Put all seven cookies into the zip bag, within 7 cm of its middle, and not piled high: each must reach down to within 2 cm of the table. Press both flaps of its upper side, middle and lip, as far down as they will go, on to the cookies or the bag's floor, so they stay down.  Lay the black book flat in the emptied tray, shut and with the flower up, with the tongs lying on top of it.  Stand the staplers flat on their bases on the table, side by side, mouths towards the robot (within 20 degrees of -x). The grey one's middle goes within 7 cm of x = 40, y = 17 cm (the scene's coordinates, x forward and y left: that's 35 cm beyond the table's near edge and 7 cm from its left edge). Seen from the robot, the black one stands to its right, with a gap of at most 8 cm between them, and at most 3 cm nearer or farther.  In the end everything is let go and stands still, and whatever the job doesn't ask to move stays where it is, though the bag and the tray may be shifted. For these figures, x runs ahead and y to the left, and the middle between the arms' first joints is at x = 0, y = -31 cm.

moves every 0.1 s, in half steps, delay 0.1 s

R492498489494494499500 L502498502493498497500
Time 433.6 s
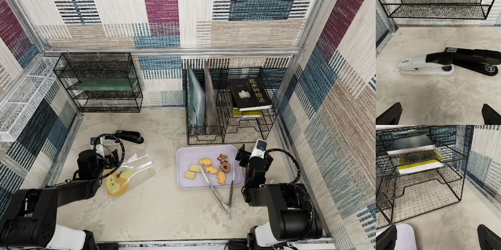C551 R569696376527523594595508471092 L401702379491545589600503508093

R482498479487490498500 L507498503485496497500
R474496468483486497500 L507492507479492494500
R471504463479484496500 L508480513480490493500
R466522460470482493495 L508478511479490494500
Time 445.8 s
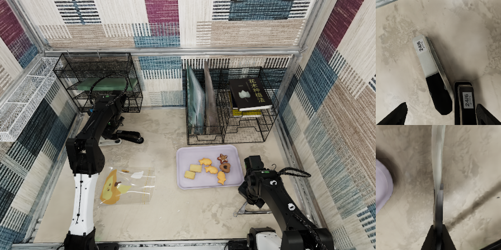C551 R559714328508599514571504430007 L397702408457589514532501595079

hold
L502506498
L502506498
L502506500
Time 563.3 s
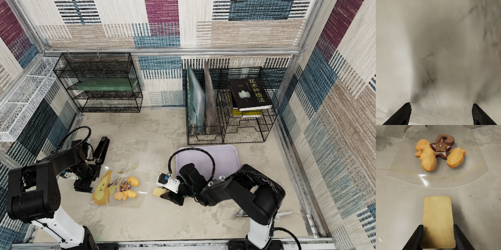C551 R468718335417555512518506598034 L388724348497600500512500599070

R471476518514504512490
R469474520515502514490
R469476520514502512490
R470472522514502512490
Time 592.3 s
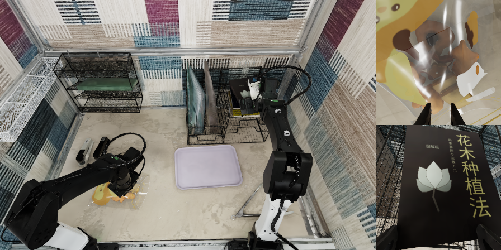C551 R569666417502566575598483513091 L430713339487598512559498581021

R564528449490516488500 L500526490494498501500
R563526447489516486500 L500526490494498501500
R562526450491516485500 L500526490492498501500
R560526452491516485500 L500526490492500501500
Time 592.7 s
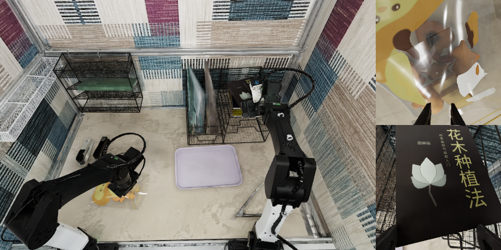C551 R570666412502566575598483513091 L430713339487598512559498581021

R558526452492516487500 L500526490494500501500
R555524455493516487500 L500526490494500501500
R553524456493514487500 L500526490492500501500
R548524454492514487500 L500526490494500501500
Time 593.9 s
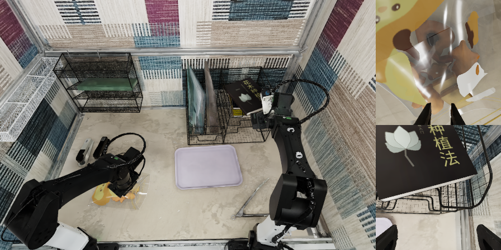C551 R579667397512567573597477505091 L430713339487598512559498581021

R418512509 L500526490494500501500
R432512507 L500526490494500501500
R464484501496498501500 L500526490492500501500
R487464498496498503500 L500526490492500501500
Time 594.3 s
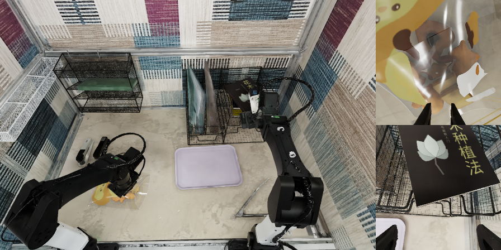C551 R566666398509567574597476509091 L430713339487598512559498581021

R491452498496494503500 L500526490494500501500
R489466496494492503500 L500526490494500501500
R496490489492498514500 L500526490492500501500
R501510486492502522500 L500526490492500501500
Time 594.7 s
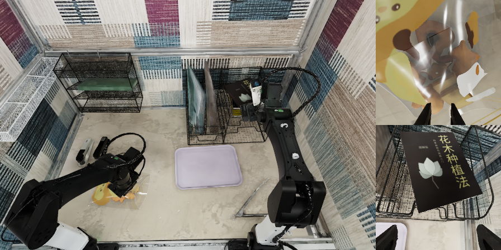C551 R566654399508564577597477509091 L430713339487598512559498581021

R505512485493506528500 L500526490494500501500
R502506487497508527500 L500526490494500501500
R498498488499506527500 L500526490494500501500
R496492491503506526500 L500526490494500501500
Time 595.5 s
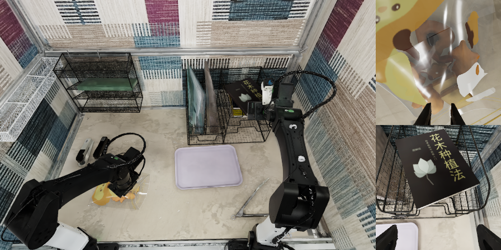C551 R571653396502564577600497500091 L430713339487598512559498581021

R489504498500498508500 L500526490492500501500
R489504498499498506500 L500526490494500501500
R489506498 L500526490494500501500
R491506498 L500526490492500501500
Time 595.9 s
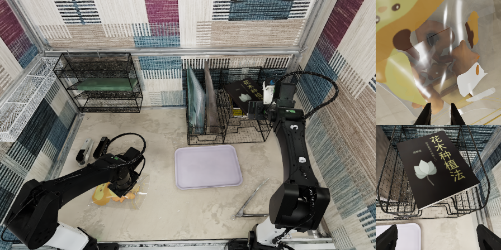C551 R570652396501564577600499500091 L430713339487598512559498581021

R491506498 L500526490494500501500
R494506499 L500526490494500501500
R496508499 L500526490492500501500
R500508498 L500526490492500501500
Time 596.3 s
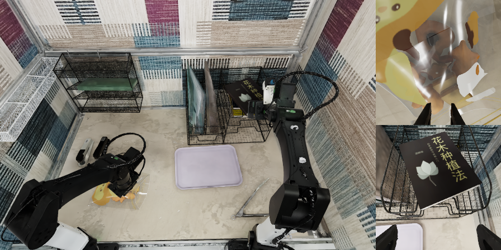C551 R570652396500563577600500500091 L430713339487598512559498581021

R500508498 L500526490494500501500
R500508498 L500526490492500501500
R500508498 L500526490494500501500
R502504500 L500526490494500501500
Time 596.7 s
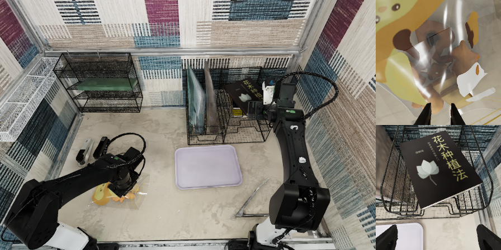C551 R570653396499564577600501500091 L430713339487598512559498581021

L500526490492500501500
L500526490492500501500
L500526490494500501500
R509504529499504504500 L500526490494500501500
R519508558500510508500 L500526490492500501500
R525510581498514513500 L500526490492500501500
R531518590499516514500 L500526490494500501500
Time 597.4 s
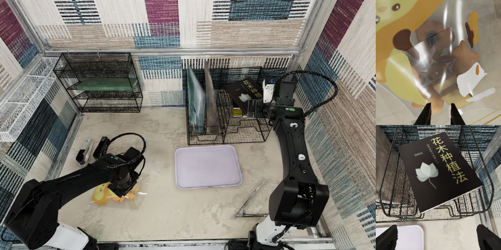C551 R571653401499564577600503498091 L430713339487598512559498581021

R534518581499516514500 L500526490494500501500
R529514568501516514500 L500526490492500501500
R525508556500514512500 L500526490492500501500
R519508547500510510500 L500526490494500501500
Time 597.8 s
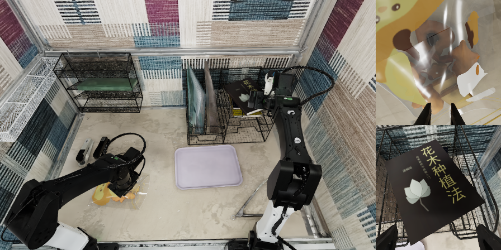C551 R574655412501564577599510491091 L430713339487598512559498581021

R518510541500508508500 L500526490494500501500
R516514534497508507500 L500526490492500501500
R516518530497506507500 L500526490492500501500
R513516528497506505500 L500526490494500501500
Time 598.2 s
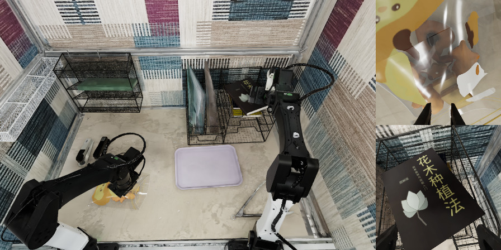C551 R576654417501563578598513488091 L430713339487598512559498581021

R513518528497506505500 L500526490494500501500
R513516528497506505500 L500526490492500501500
R513516526497506505500 L500526490492500501500
R512518520496504503500 L500526490494500501500
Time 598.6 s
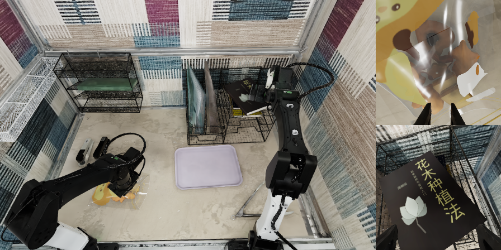C551 R576655419501563578598515486091 L430713339487598512559498581021

R511518514 L500526490494500501500
R510516512 L500526490492500501500
R510516512 L500526490492500501500
R510516512 L500526490494500501500
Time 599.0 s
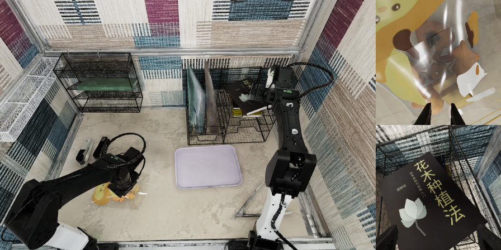C551 R577655420501563578598516486091 L430713339487598512559498581021

R510516512 L500526490494500501500
R508516511 L500526490492500501500
R505510505 L500526490492500501500
L500526490492500501500
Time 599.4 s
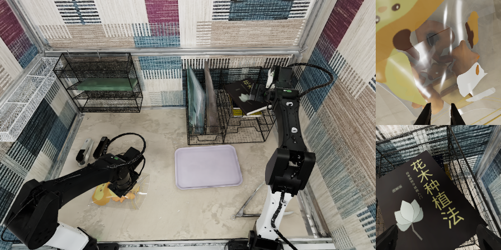C551 R578657421501565576598516485091 L430713339487598512559498581021

R500496500 L500526490494500501500
R500494500 L500526490492500501500
R500494500 L500526490492500501500
L500526490492500501500
L500526490494500501500
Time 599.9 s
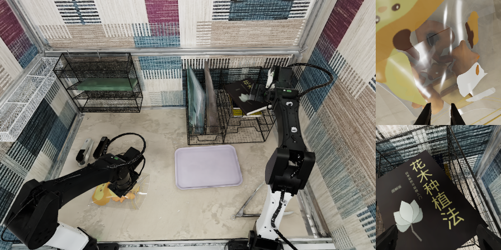C551 R578657421502564577598516485091 L430713339487598512559498581021

L500526490494500501500
L500526490492500501500
R508504519501504504500 L500504490492500501500
R514506540500508508500 L499484492492500501500
R516518564500510508500 L509466492494500501500
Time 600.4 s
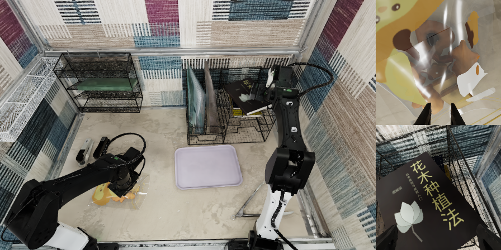C551 R578655424502563578597517484091 L430713339487598512559498581021

R516536572496508509500 L517450495
R508554564493506507500 L537458491
R502556557493504503500 L550474483494498501500
R498554535492502501500 L549498479491498504500
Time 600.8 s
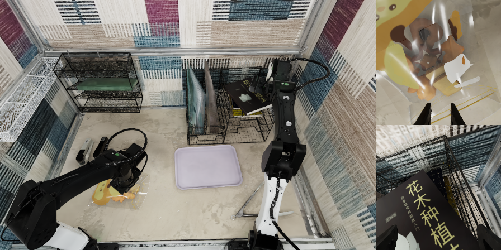C551 R581660436502563578596521481091 L436707340488598514560496580021

R500546522 L541514480491496504500
R498544509 L522522486493494503500
R495542505 L511524492496494503500
R497544505 L503526495
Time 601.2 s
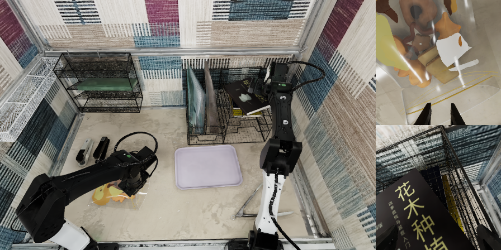C551 R580667439501565576596521481090 L441710338486598511560499580021

R502532500 L499534494
R499532496 L495538493
R499532494 L495538495
R489532484491496504500 L495538495
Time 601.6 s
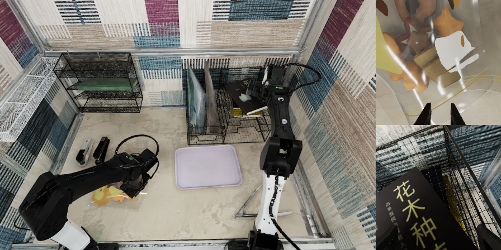C551 R580667440503561579596520481090 L441714338487598511559499581021

R480532471485492505500 L495538497
R474532460481488506500 L493538497
R468532449477484506500 L493542495
R460532440475482509500 L490538492494500503500
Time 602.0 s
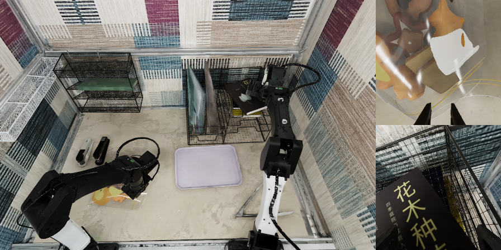C551 R580667438501562579597519483090 L442717339488598513559496581021

R455532433472480511500 L488536488493500505500
R455530431474482511500 L485534485491500506500
R452530430475482509500 L484534481489500508500
R450530426479482508500 L482532481487500508500
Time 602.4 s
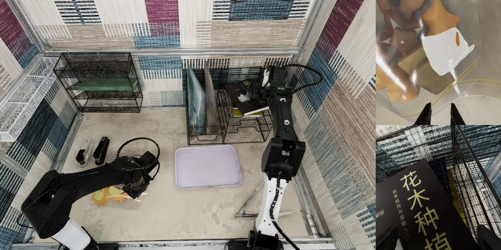C551 R577667432496565576597520488090 L443718339489598515559494581021

R448530426481482508500 L482532479487500508500
R446528429483482507500 L482532479487500508500
R445526435485482507500 L482532479487500508500
R444522437487482507500 L482532479487500508500
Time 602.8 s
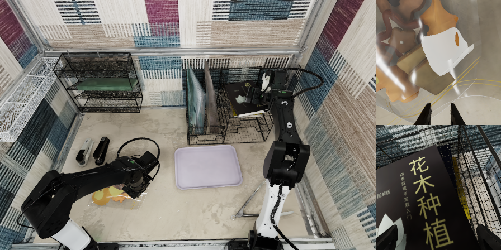C551 R575668424493568573598520491090 L443718339489598515559494581021

R440518440489482506500 L482532479487500508500
R444514439491478506500 L482532479487500508500
R448508439494476503500 L482532479487500508500
R464502438496468499500 L482532479487500508500
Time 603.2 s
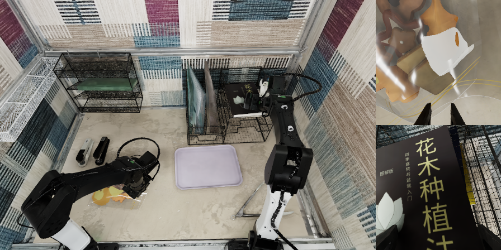C551 R571670417489570570598520496090 L443718339489598515559494581021

R478502435495464495500 L482532479487500508500
R492502434496460491500 L482532479487500508500
R497504431496458491500 L482532479487500508500
R503504428495456487500 L482532479487500508500
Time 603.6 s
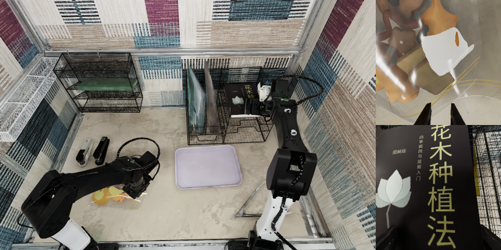C551 R571670411482571568598517509090 L443718339489598515559494581021

R503506428495456487500 L482532479487500508500
R494508444494464491500 L482532479487500508500
R486508456495474495500 L482532479487500508500
R463512464497470493500 L482532479487500508500
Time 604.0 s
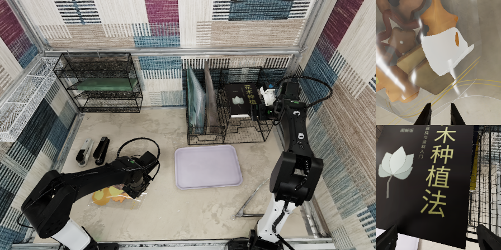C551 R574670405477573564597512522090 L443718339489598515559494581021

R445508468500464488500 L482532479487500508500
R433506468501458486500 L482532479487500508500
R423502468503452485500 L482532479487500508500
R438500471502462489500 L482532479487500508500
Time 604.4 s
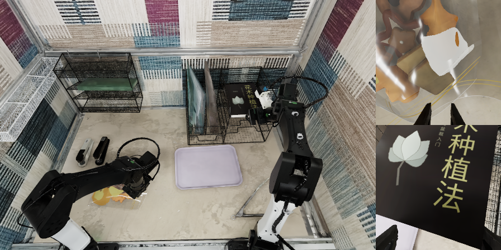C551 R570672403475575561594504534091 L443718339489598515559494581021

R444498474501470496500 L482532479487500508500
R443496466500476502500 L482532479487500508500
R441494456501478506500 L482532479487500508500
R441494446499478506500 L482532479487500508500
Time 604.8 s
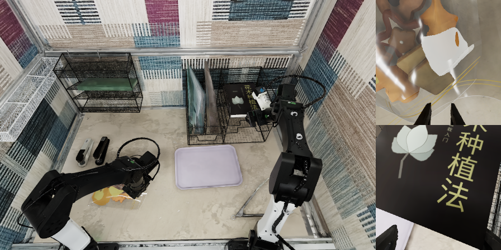C551 R570673403476576561592499538091 L443718339489598515559494581021

R440492438498480509500 L482532479487500508500
R439492436496480511500 L482532479487500508500
R439492436496480511500 L482532479487500508500
R440494438496480513500 L482532479487500508500
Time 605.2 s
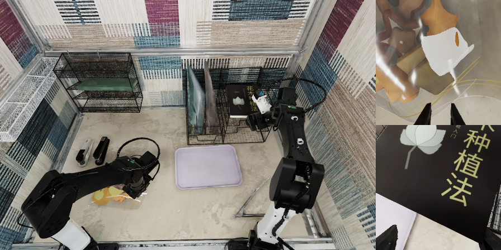C551 R570672397478576561592497538091 L443718339489598515559494581021

R440494438496480513500 L482532479487500508500
R442494438498480513500 L482532479487500508500
R442494438498480513500 L482532479487500508500
R444496449499480514500 L482532479487500508500
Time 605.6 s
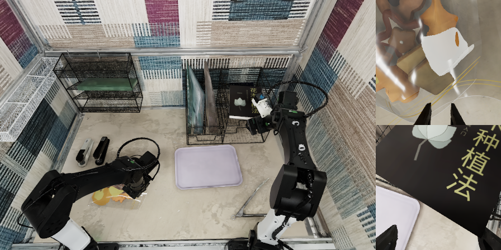C551 R569672392478576561592497538091 L443718339489598515559494581021

R446498461497480515500 L482532479487500508500
R478496478497480515500 L482532479487500508500
R507492484497480515500 L482532479487500508500
R529490491498482513500 L482532479487500508500
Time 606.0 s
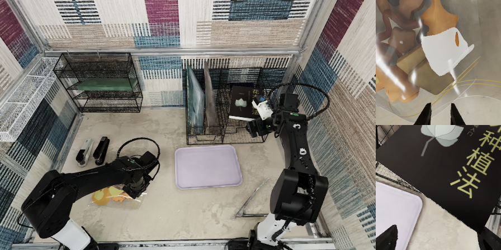C551 R569671390474576560591499541091 L443718339489598515559494581021

R532470484498484509500 L482532479487500508500
R520456468497486507500 L482532479487500508500
R503446461497486507500 L482532479487500508500
R486454468501500508500 L482530479487500508500
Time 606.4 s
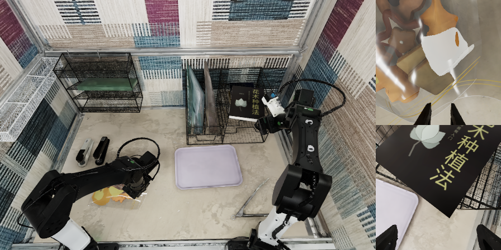C551 R577664389472575560590499543091 L443718339489598515559494581021

R475468476504516509500 L482532479487500508500
R469472485508528509500 L482532479487500508500
R469466496513538506500 L482532479487500508500
R475462507517540505500 L482532479487500508500
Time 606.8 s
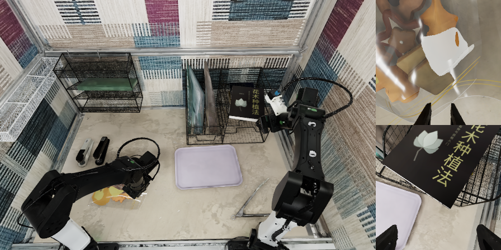C551 R573659386478572565595501531091 L443718339489598515559494581021

R486468513515540503500 L482532479487500508500
R494474513513538504500 L482530479487500508500
R500484508511528502500 L482530479487500508500
R497486505511524502500 L482532479487500508500
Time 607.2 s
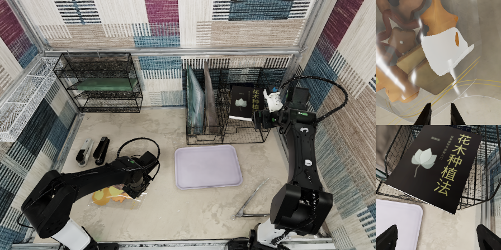C551 R571656389487569571599501517091 L443718339489598515559494581021

R496482503510524500500 L482532479487500508500
R491478504512524500500 L482530479487500508500
R491476504512524500500 L482532479487500508500
R496482501510518500500 L482532479487500508500
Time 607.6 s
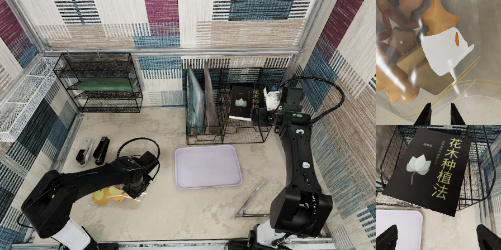C551 R570654390495567574600501507091 L443718339489598515559494581021

R500486498508512500500 L482532479487500508500
R501492496506508499500 L482532479487500508500
R497494494504504499500 L482530479487500508500
R495494495 L482532479487500508500
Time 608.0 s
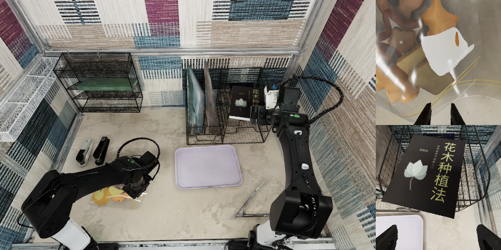C551 R571654390498566575600501501091 L443718339489598515559494581021

R493494493 L482532479487500508500
R495494495 L482532479487500508500
R497494496 L482530479487500508500
L482532479487500508500
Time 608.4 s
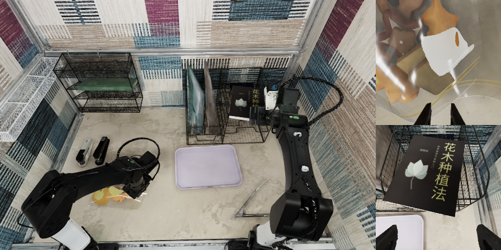C551 R570653389498565576600501501091 L443718339489598515559494581021

L482530479487500508500
R498504500 L482530479487500508500
L482532479487500508500
L482532479487500508500
L482530481489500508500
R500500500 L500500500500500500500
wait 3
R498504500505506507500 L500472500
R494506501513512514500 L500442500
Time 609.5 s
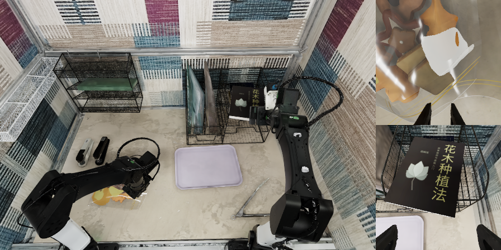C551 R570654389498564577600502500091 L443717340489598514559495581021

R492508500518518519500 L502412502
R494496503517514513500 L500424500
R496486509523518516500 L482422493503500506506
R498484511528522519500 L463424485503502516506
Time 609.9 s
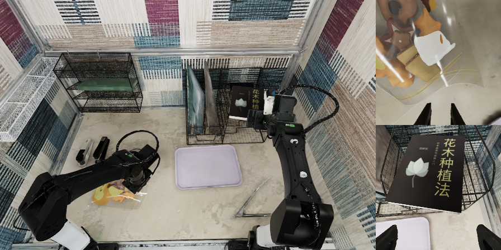C551 R568656389499560580599509494091 L444708342491598517559491581023

R495492507524522520500 L461426487503502518500
R498490509527524523494 L444422496511504524515
R496486513531528527494 L427428499516506534515
R500488508528524521500 L432446496514506532508
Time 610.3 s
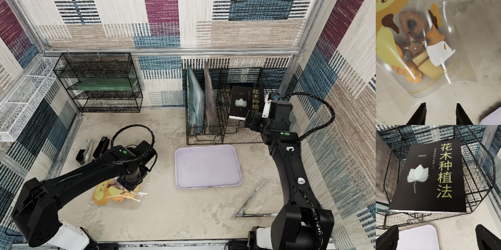C551 R566659388502552586596523484085 L438698341482596522560493580041

R500486510529526523500 L423444502517506536515
R502482512533528524500 L416440506520506539515
R502482510528524521500 L425446504519506535508
R501484508529526523500 L419444503519508537515
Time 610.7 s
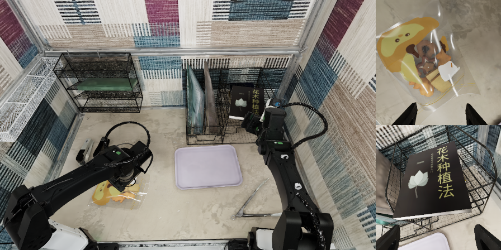C551 R564661388506545589591534477085 L431692342471591530563494578056

R501480508533528524500 L409444505520508541515
R503482506528524521500 L419454501515506538509
R503484506531526523495 L415450502518506539515
R505482507533530524495 L411446504518506543515
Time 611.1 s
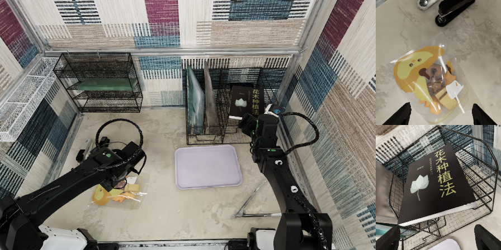C551 R563662389512536593584546471083 L422686344461583540566495575077

R503484504528526521500 L421454503515506538508
R505486503529530525500 L445462502511504528500
R507484503534534528500 L467476500506504519500
R504494501536536532500 L478486500503502514500
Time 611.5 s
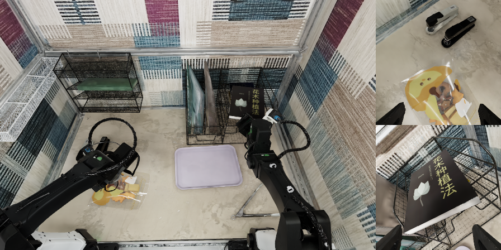C551 R561663389519527594574559468081 L414681344452575546568498574085

R504500501537538534500 L481488497502500510500
R507502505537540534494 L483490497501500508500
R507504505537542536494 L483490497501500508500
R508504500537542536495 L485490497501500508500
